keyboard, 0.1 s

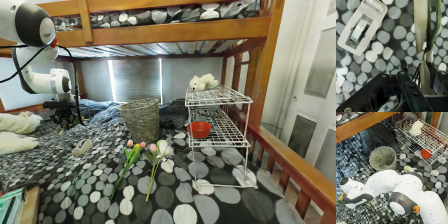R -631 332 753, -8 99 -8, -93 -10 -36, 28. Camera 476, 0 30 95, 100 1 0

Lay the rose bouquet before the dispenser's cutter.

> s7 q4 x28
